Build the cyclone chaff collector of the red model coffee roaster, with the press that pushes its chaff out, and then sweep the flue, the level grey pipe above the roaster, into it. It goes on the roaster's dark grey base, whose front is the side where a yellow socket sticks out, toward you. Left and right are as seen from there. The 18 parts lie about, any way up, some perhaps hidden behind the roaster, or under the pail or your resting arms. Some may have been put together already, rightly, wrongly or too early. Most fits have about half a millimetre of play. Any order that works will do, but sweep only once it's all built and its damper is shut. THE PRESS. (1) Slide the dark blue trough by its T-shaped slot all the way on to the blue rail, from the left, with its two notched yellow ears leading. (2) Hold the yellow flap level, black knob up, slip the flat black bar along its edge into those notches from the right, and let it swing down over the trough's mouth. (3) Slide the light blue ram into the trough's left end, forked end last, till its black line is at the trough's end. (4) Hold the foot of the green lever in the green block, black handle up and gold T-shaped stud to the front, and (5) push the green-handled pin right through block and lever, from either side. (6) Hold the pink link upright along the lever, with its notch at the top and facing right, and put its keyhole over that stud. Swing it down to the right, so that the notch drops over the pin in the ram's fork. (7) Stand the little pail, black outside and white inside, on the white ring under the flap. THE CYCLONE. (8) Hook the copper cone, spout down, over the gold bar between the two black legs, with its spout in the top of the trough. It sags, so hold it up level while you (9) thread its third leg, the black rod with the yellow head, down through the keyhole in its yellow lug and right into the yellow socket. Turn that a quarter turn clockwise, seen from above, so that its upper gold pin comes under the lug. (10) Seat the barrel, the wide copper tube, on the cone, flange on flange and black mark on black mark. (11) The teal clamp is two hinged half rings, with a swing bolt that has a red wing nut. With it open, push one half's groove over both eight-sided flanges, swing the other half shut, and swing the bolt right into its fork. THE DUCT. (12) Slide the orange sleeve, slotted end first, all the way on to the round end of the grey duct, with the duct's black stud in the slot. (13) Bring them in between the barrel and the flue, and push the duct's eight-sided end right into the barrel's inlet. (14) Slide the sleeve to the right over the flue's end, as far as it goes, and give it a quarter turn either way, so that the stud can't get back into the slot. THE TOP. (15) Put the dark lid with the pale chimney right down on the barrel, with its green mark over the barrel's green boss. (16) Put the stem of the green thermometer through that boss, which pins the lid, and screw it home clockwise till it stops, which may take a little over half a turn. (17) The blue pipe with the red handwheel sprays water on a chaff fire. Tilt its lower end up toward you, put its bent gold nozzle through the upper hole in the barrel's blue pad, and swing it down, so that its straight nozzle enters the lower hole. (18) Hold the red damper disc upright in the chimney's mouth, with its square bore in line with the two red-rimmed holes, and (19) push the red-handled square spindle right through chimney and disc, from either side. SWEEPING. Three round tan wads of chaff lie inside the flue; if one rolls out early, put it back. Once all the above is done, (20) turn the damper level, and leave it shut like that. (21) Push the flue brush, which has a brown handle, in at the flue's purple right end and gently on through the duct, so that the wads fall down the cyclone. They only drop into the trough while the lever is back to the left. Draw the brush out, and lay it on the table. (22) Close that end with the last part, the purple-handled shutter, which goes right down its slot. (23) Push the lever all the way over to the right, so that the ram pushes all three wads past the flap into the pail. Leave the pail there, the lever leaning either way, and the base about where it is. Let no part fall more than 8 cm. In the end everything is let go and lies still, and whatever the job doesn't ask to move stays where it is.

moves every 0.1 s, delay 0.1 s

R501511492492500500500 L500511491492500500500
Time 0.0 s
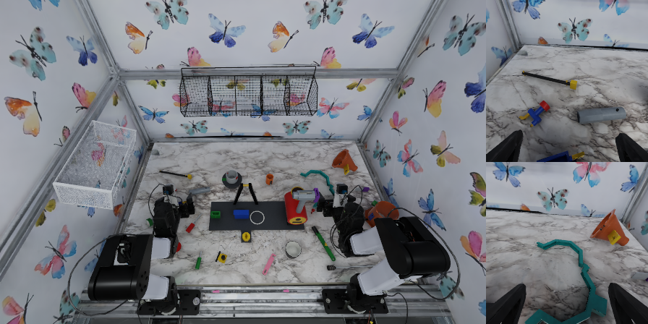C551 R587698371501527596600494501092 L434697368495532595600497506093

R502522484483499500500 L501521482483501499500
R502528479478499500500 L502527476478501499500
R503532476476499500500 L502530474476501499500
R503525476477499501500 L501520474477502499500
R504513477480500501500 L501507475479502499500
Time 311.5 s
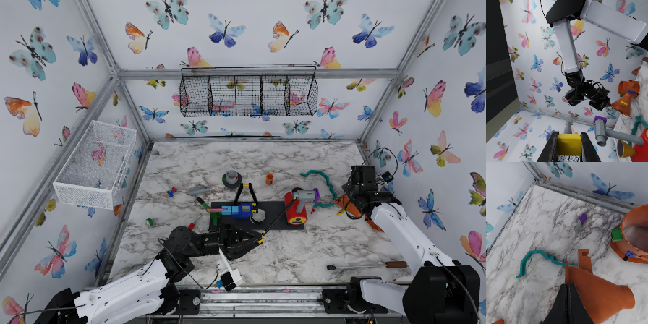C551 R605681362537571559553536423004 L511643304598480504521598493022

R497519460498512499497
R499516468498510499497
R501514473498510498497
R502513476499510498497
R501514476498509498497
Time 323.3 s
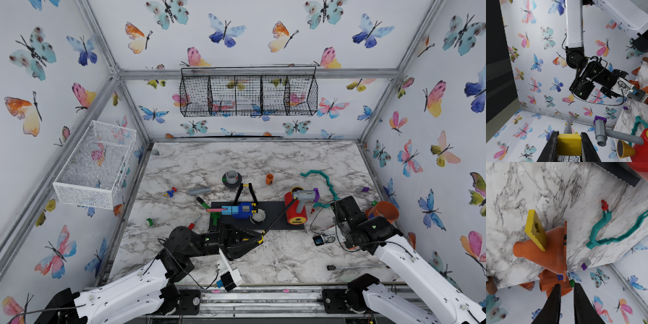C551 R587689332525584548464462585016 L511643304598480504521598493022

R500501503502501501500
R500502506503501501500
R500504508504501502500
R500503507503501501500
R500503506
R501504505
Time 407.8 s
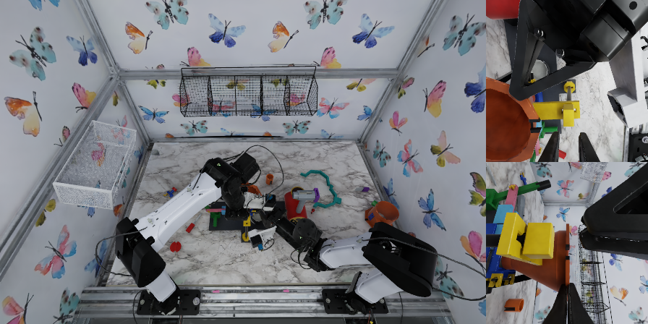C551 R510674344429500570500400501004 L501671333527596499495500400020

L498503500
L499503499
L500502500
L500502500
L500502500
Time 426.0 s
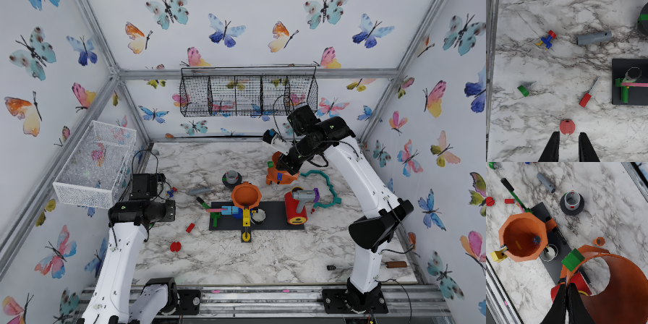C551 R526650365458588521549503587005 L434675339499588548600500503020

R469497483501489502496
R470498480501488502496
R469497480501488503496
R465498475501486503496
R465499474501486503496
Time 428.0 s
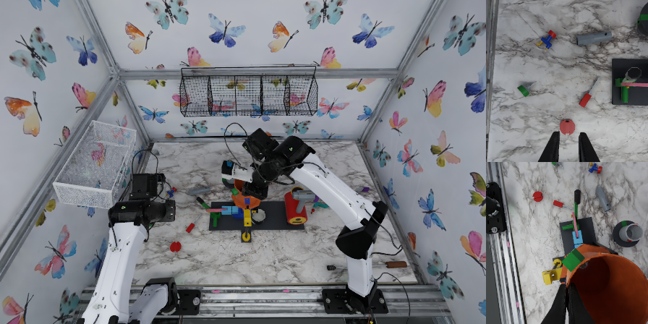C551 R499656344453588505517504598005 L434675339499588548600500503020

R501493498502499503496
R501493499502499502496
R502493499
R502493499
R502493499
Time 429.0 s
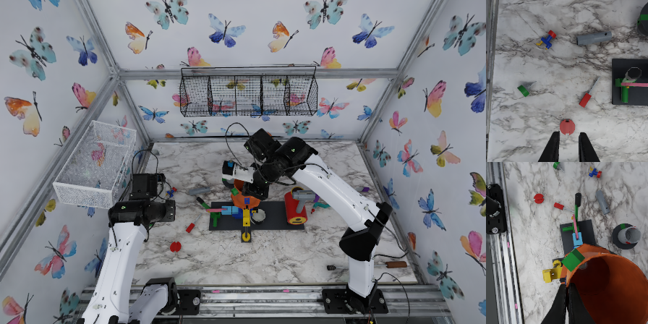C551 R499654343452587506516502599005 L434675339499588548600500503020

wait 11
R499499501500500501496
R499499501500499502496
hold
hold
hold
R501503500
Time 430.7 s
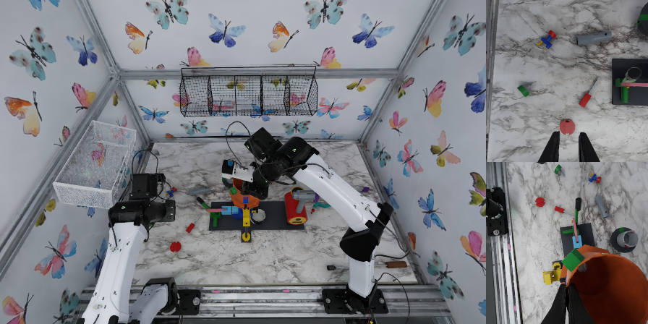C551 R498653343449586506515502599005 L434675339499588548600500503020

R501504500
R501504500
R501504501
R501503501
R501502501
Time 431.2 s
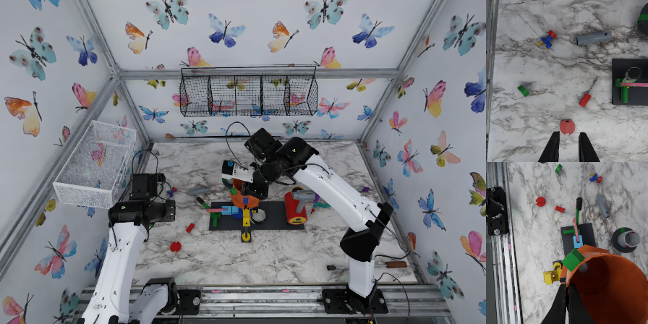C551 R498653343449586505514502599005 L434675339499588548600500503020

R500502501
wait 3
R500501501
R501502501501501499496
R500502501
R500502501
hold
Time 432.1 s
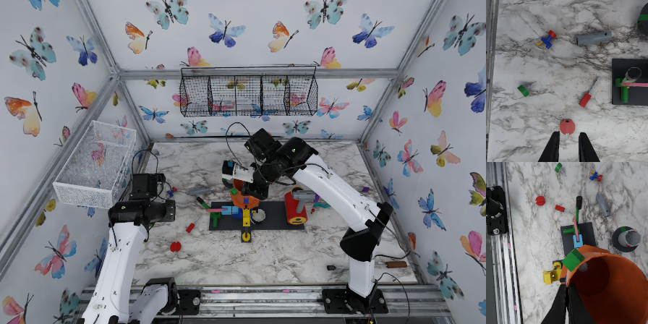C551 R498654343450586505514503599005 L434675339499588548600500503020

R500501501
R500502501
R500502500
R501502500
hold
hold
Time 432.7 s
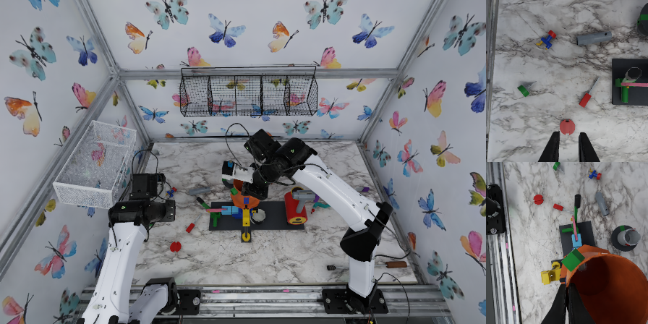C551 R498655344451587506515502599005 L434675339499588548600500503020

hold
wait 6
R500501498499499500496
R501500497
R500500498
hold
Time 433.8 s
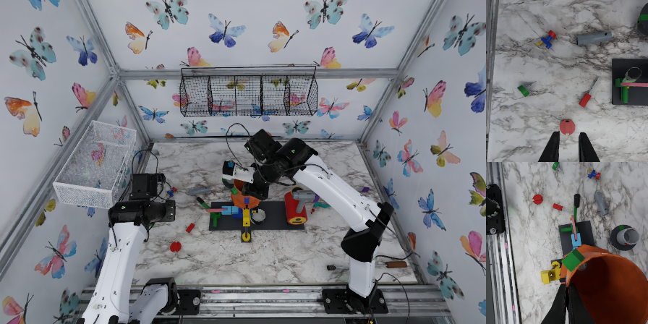C551 R499655344451587507516501599005 L434675339499588548600500503020

hold
R499499498
R499499498
hold
R499499499
R498500499
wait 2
R499502500
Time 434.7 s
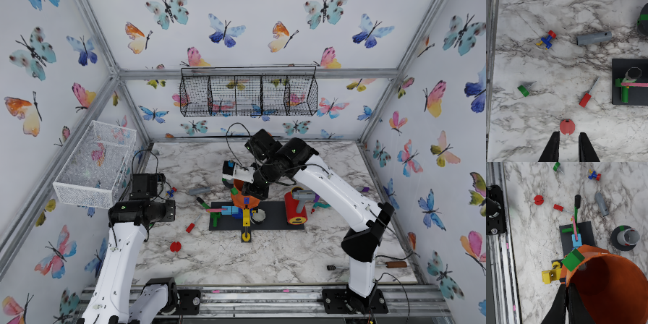C551 R499655343450587506515502599005 L434675339499588548600500503020

R498503500
R498504500
R498505501
R499506500
R500507500
R500507500
R500506500
R499503500
R499502500
R500502500
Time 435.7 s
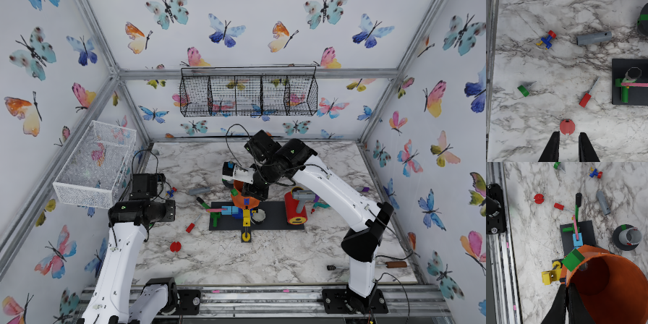C551 R499656343451587505515502599005 L434675339499588548600500503020

R500502500
hold
hold
hold
hold
R500500500500500500514
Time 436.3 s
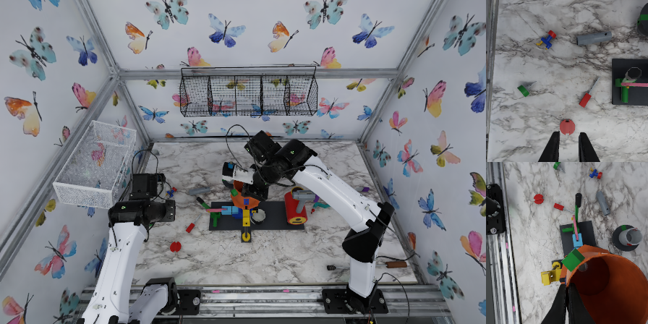C551 R498656343450587506515502599005 L434675339499588548600500503020

R500500500500500500514
R500500500500500500511
hold
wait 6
R504499497498500498508
R507498494497500496508
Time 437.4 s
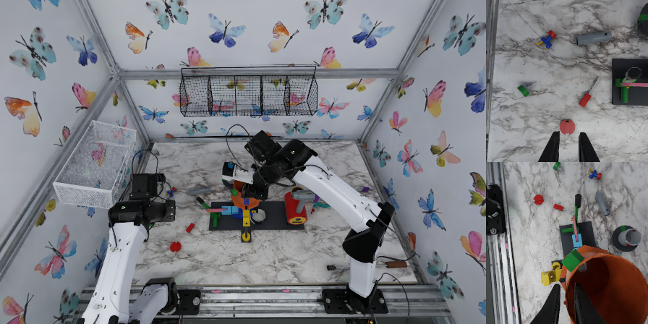C551 R498656343450587506515502599021 L434675339499588548600500503020

R507494494497500496500
R504491496497500497500
R502494498497500497500
R502501498496500496500
R502505499495500495500
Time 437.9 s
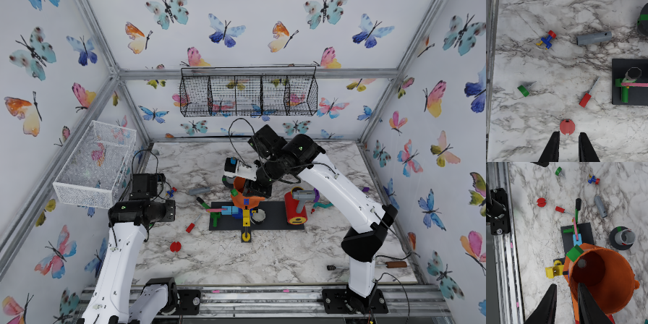C551 R500649342449586507515501599025 L434675339499588548600500503020

R502504500496500495500
R502503501496500496500
R504505500496500495500
R501502503497500497500
R496499507499500499500
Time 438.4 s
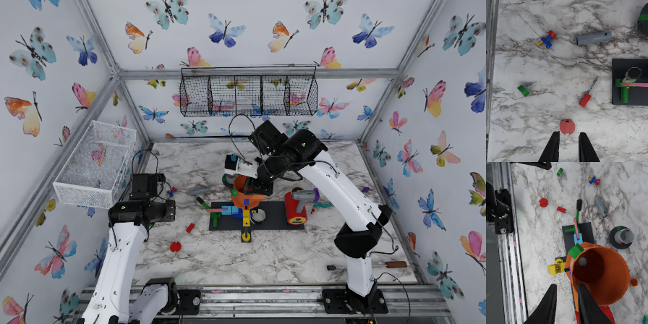C551 R501646341450586506515502599025 L434675339499588548600500503020

R496500507
R499504505498500497500
R504505502498501497500
R504507502498501497500
R502507503498501497500
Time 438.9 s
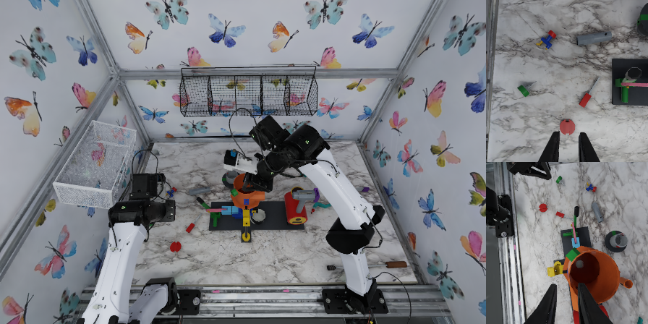C551 R500642342448585507514501599025 L434675339499588548600500503020

R502507504498501498500
R502507504498501498500
R501507504
R501507504
R500507503
R500506503
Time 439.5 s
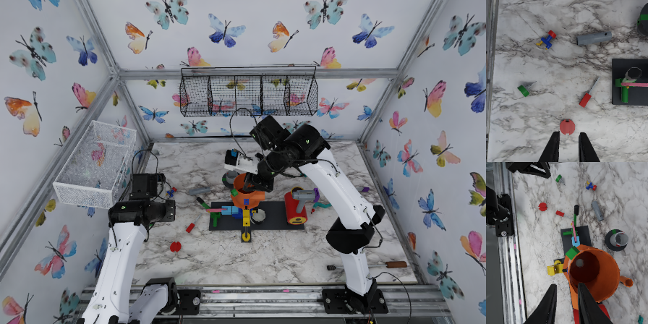C551 R500642343448585507515501599025 L434675339499588548600500503020

R500506502
R500504500
R502503498
R502501498
R502501497
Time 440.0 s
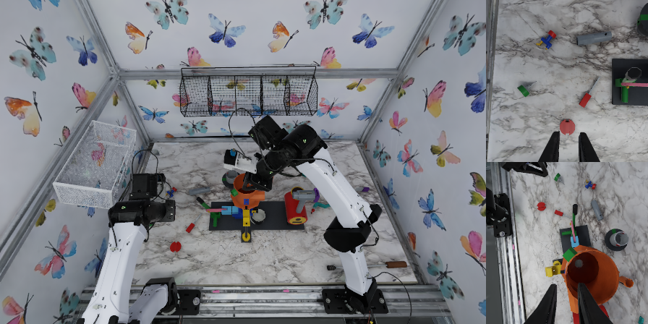C551 R500643344448585507515501599025 L434675339499588548600500503020

R502501497
R502501497
R502501498
R502501498
R502501498
R502501498
R502501498
R502501498
R502501498
R502501497
R502501498
R502501498
R502501498
R510494505501504501500
R517487512502507503500
R526488523503512502500
R530485532505515503500
R532488535506516502500
R523490530506514502500
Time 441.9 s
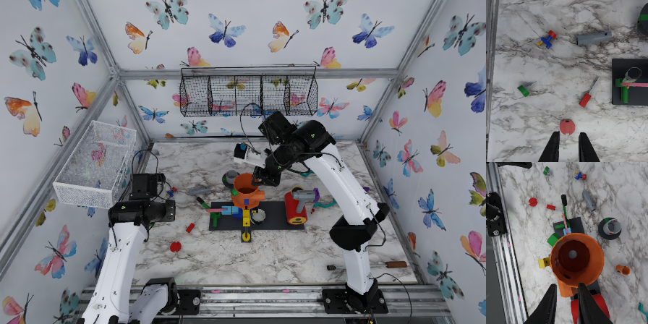C551 R508644349451587510525503597025 L434675339499588548600500503020

R522494531507514501500
R522495534507515501500
R526496540508517501500
R520492539510514503500
R518496539510514502500
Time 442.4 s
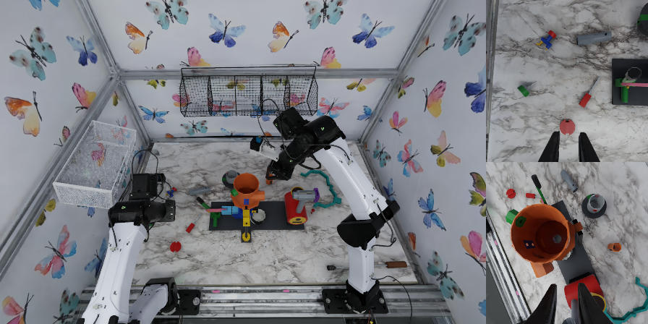C551 R521648357460590513541505591025 L434675339499588548600500503020

R515498541510513502500
R518502546510514501500
R512499541511512502500
R512505542510512501500
R514510543510512501500
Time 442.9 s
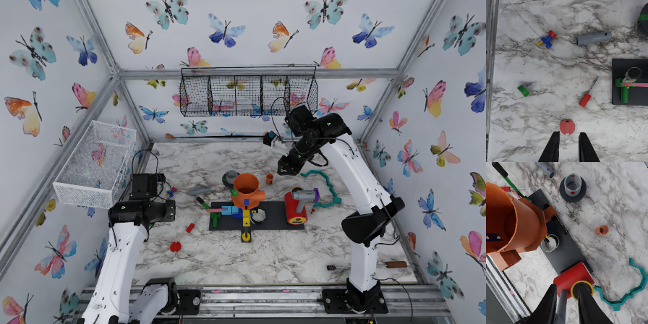C551 R531654365467593516555505583025 L434675339499588548600500503020

R519512547509513500500
R514506543511512501500
R514504542512511501500
R515512542510511499500
R521516544509512498500
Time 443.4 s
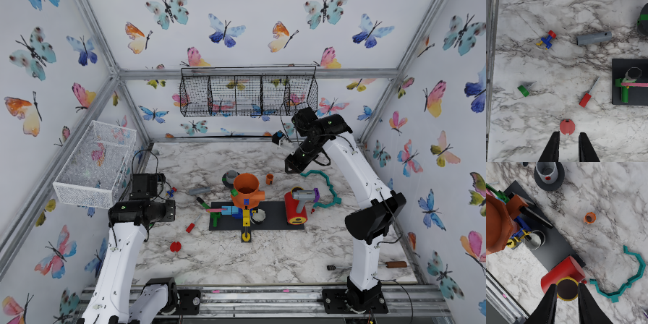C551 R539660371473595516564505577025 L434675339499588548600500503020

R517509542510510499500
R518515541509510499500
R520520540507510498500
R525526541506512497500
R520518539508510498500
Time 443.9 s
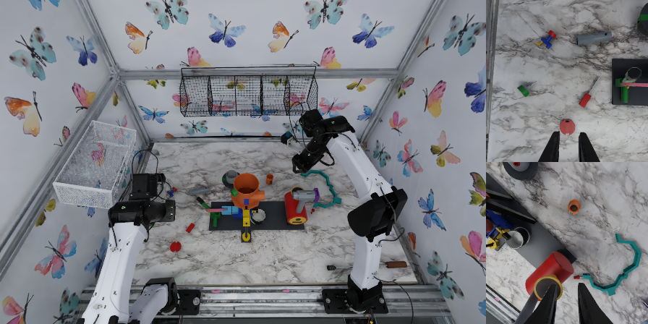C551 R549667377479597516572504569025 L434675339499588548600500503020

R520520538508509497500
R522521537508509497500
R529526538507510496500
R524522536507508497500
R524523534507508496500
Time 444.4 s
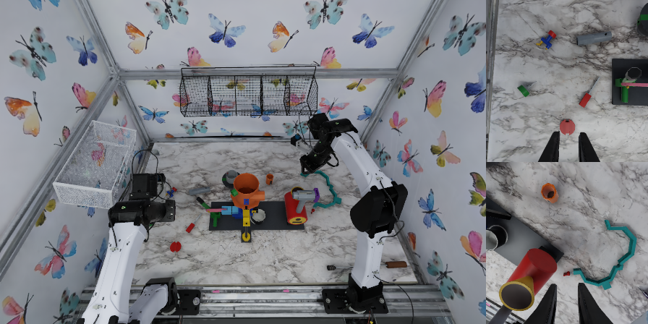C551 R560675381485598513579504561025 L434675339499588548600500503020

R525524533507507496500
R531528532506508495500
R526523531507507496500
R528524529507506495500
R528525527507506495500
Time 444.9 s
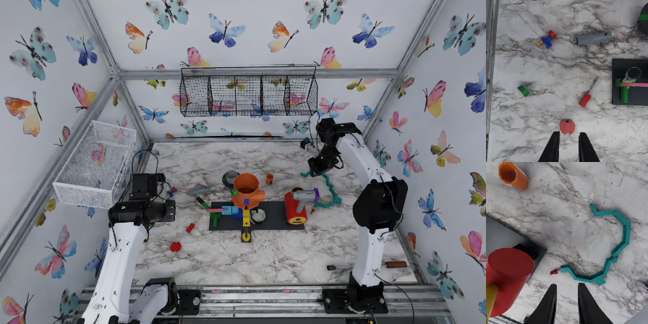C551 R570684384491599509585503553025 L434675339499588548600500503020

R533529527506506495500
R528524527506506495500
R529525525506505495500
R530527521505505495500
R535531517503506495500
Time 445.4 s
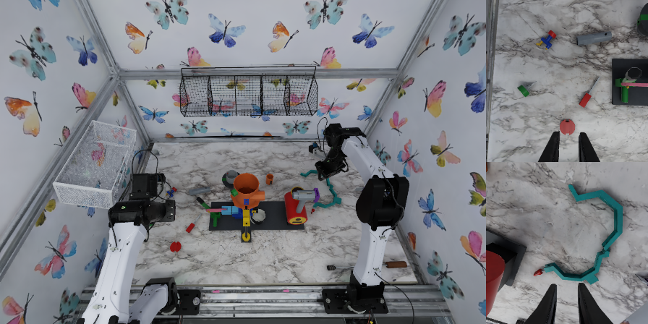C551 R581693384495600505589502546025 L434675339499588548600500503020

R530525519504505495500
R528525518504504495500
R525523516505503495500
R525523514504503496500
R525522514504503496500
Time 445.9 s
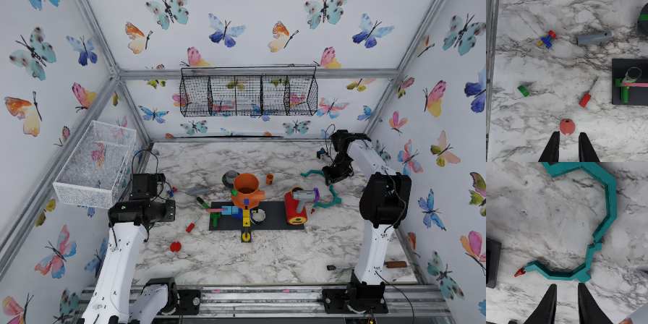C551 R590700382497600499591503541025 L434675339499588548600500503020

R522520517505503496500
R518518517506502495500
R513515517507501496500
R512514517507501496500
R513513517506501496500
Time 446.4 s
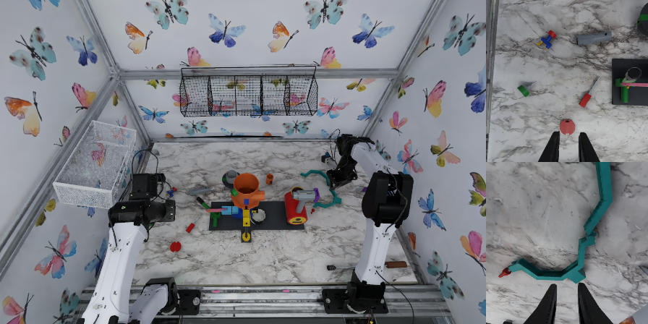C551 R595704381498600495593504537025 L434675339499588548600500503020

R514512517506501496500
R515514516506501496500
R515514516506501496500
R512513516506501496500
R510511518507500496500
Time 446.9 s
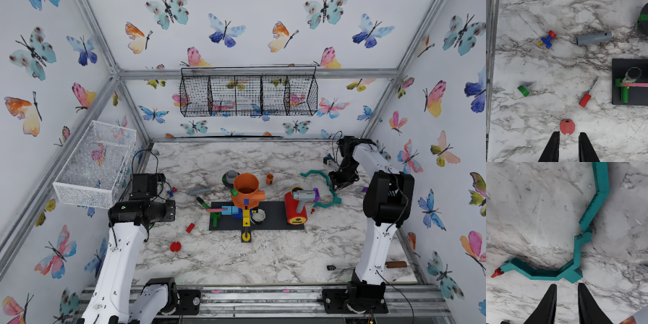C551 R598706380498600493593504536025 L434675339499588548600500503020

R508510518507500496500
R508510518507500496500
R508510518507500496500
R508510518507500496500
R507508517506500497500
R505505515506500498500
